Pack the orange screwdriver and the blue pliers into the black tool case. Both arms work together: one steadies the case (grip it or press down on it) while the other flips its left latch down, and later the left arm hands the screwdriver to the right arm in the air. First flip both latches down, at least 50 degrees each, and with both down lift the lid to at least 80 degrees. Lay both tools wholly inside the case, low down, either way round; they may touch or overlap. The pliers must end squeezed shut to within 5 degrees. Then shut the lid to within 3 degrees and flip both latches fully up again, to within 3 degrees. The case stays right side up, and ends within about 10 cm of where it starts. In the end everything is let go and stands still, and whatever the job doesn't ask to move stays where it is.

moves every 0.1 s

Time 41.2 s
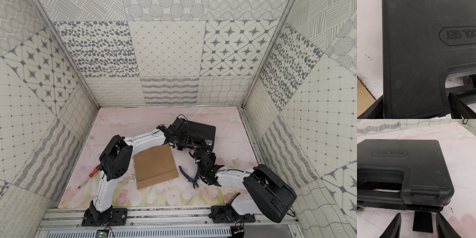C550 R541704358514552584598504481049 L508704378532584544591486461080

R481497511515492496494 L500492500485500505500
R481491512517493498494 L502493503488500504500
R481486513518493499494 L504492505490500502500
R479489512516491500494 L505495505493500501500
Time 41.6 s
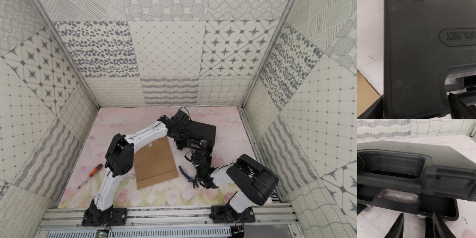C550 R535707361509541591600500490039 L509698380529589535592485463080

R477493511514488500494 L505498505494500500500
R483495520512490500494 L507500504497501500500
R487496528510492500494 L509501506500501498500
R497496530506496500494 L509502505
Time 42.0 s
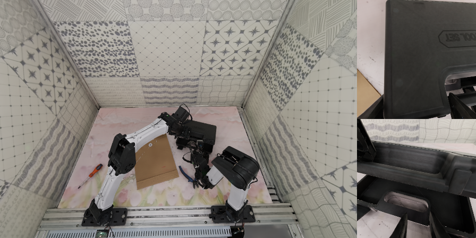C550 R532709366504535594600497496030 L509696382529590533592484463080

R503495529504498500494 L509503504
R504491523503498501494 L508503504
R502491518503498501494 L508503504
R498494511502497501494 L508503504
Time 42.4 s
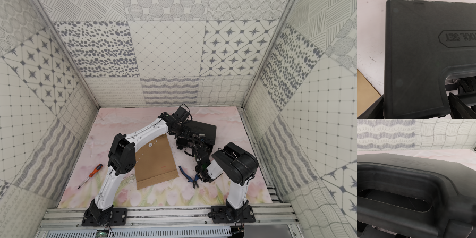C550 R535706374506531595600499494022 L509696382529590533592484463080

R495497506501497501494 L508503504
R495499502500497500494 L508503504
R495499502500497500494 L506502503
R496499501501497500494 L504502502
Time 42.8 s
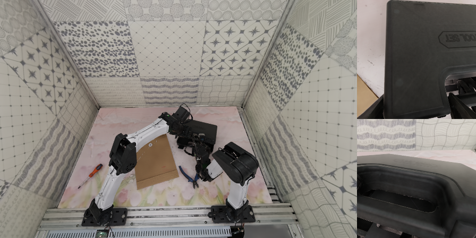C550 R535706374506532595600498495013 L510697383530589534591484463080

R496499502501497500495 L502502501
R496498502501498501495
R498498501501499501495
R498498501501499501495
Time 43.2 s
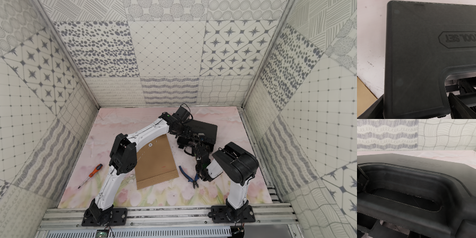C550 R534706374504532595600499497001 L511697383530589535591484463080

hold
hold
hold
R501501500500500500507
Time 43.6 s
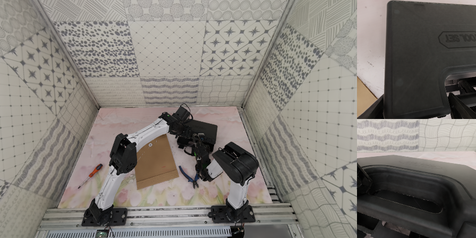C550 R534705375503531595600499497000 L511697383530589535591484463080

hold
R501502500
R500502499
R500502499
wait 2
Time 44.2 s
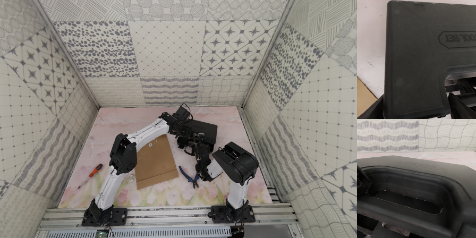C550 R534705375503530595600500497000 L511697383530589535591484463080

R500502499 L500501499500500500514
L500501499500500500513
L498501499500500501508
L495501498
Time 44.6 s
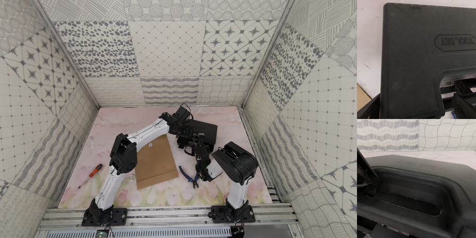C550 R534706375503531595600499497000 L512697384533588535591481462092

L494501498499500503500
L494502498499500503500
L496494489500500502500
L500486481502501500500
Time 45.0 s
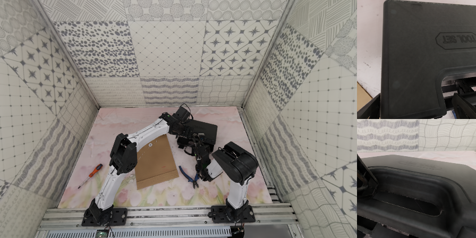C550 R534706375503531595600499497000 L512697383532588534591482462092

R505504498496503498500 L490476469502502499500
R509507498493506497500 L481461458503505499500
R507499500492504498500 L455461463503505502500
R503488504492502500500 L435463479505504503500
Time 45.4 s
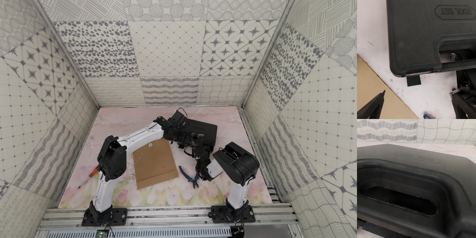C550 R535709373506538592600494496000 L503693370530590531590483460092

R501475509493501503500 L420480483502505507500
R501469513493501504500 L412494483499506511500
R502473512491501503500 L415502479497508513495
R502479508489500502500 L420504475497510513495
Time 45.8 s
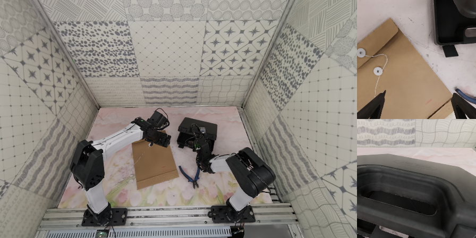C550 R536700378506543590600496495000 L475693365520594528591492460089

R503482508488500502500 L422502475498511512494
R504479510488500502500 L423501475498512512494
R505481513487500502500 L423501475497513511494
R505484514486500502500 L425503474496513510494
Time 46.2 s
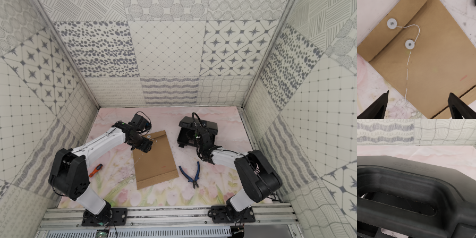C550 R537694383507553585600495495000 L449696359510597523590501456081

R506487514484499501500 L425505473494514509494
R506488513483498501500 L426505471493515508494
R508485519482498501500 L428506470492516507494
R510485523482499501500 L429506469491517506494
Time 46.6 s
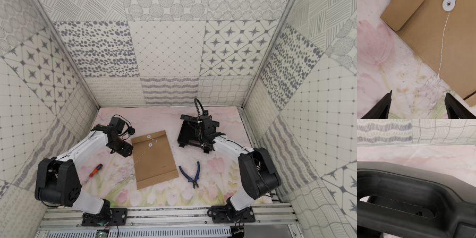C550 R540687391506563578600497495000 L423699353503599516587505451072

R510485526483499501500 L429506472490516504494
R510488525484499501500 L429506477489516503494
R509494520485499501500 L433507479490512502494
R508498516486499501500 L437508480490510501494
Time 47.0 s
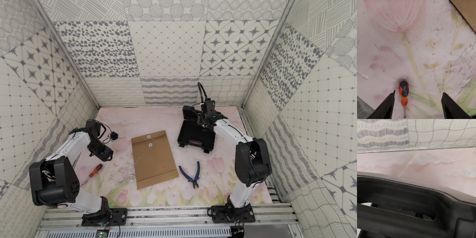C550 R543681401506570572600498494000 L401701347500600507585504447064

R507500513487499501500 L454505485493508500494
R507499513489499500500 L467501489495507500494
R506498512492499500500 L485498493496507500500
R505497510494499500500 L496497495497506500500
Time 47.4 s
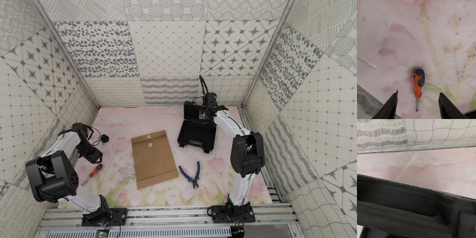C550 R545679408505575566600499494000 L387704344500600502584501446056

R503492503497499501500 L500496495498505500500
R502486499500499501500 L501496495498504500500
R498492483498501500500 L501496495498503500500
R494498470496503499500 L501496495
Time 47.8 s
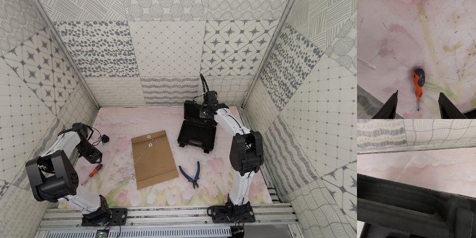C550 R546679409505577564600499494000 L387704343500600501582500443056

R488500446492500499514 L501496496
R480499428489498500508 L501497498
R474505419485494502518 L500497499
R473513417481492504513 L500498500
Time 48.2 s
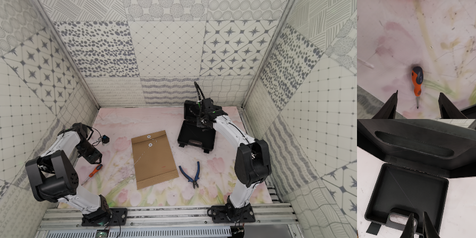C550 R540681392503582557600497498014 L387703342500600499581499442056

R476526415476492503526 L500498500
R478533413473492502517
R481533410472493500526
R484529408472493499517
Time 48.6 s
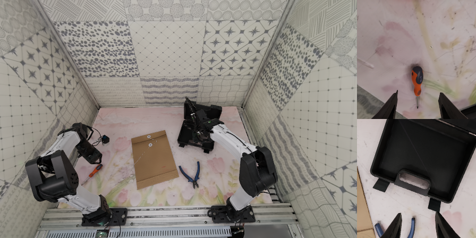C550 R531691365497594534599499511051 L387703342500600499581499442056

R488525408473494498526
R491524408474495497517
R493519416477495496525
R494514426479494496516
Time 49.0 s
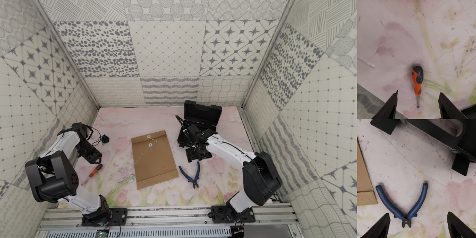C550 R527699343498599514598499520079 L387703342500600499581500442056

R497509443484496497514
R501507455487498497506
R505503468491500497500
R506499478493501498500
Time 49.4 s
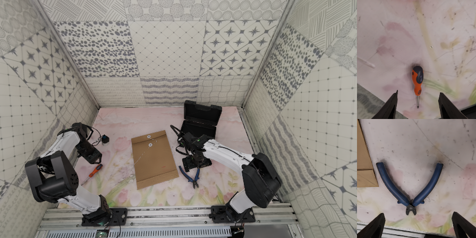C550 R525703331500600503597500526093 L387703343500600499581500442056

R506496485495502498500
R507496486496502498500
R507496487496501498500
R507496487496501498500
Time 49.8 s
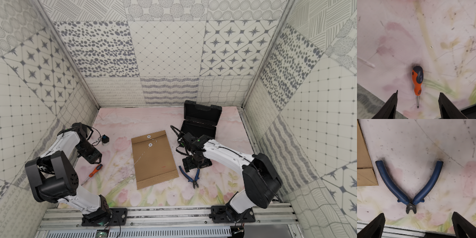C550 R525702330500600502597499525093 L387703343500600500581500442056

R506497488497501498500
R504498491497501499500
R503500494
R501501498
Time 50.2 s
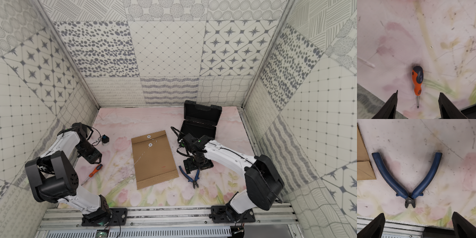C550 R526701328501600500597499524093 L387703343500600500581500442056

hold
hold
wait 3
R499497522507499501496
R497493542513499501500
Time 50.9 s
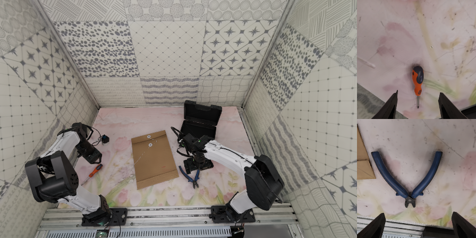C550 R527701328501600500597499524091 L387703343500600500581500442056

R499486562519501503494
R501479577523502504494
R506473586526503504494
R509471589527504503494
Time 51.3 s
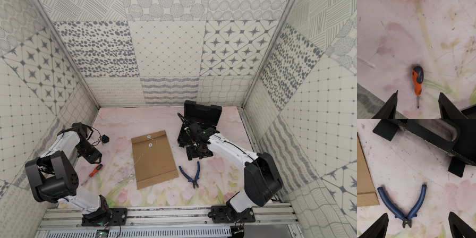C550 R528696348496598519598501517083 L387703343500600500581500442056

R512469590527504502494
R515468590527505501494
R518465589528506500494
R520463589528506499494
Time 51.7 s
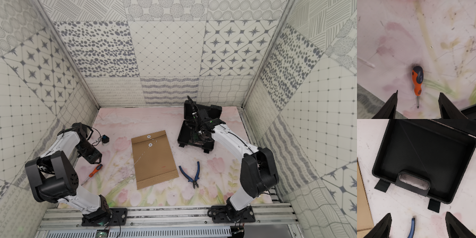C550 R534688372496591541600501509074 L387703343500600500581500442056

R523462587528507498494
R525460587528507497494
R525464580526507497494
R524467575523507497494
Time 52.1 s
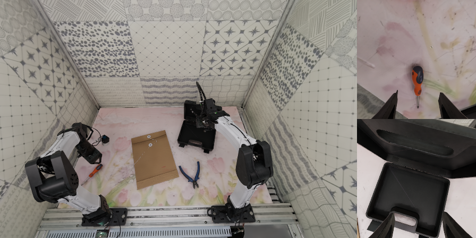C550 R541680394501581559600499500065 L387703342500600500581500442056

R517476563517503498494
R511482554512501499494
R509492541505499499494
R509499531501499499494
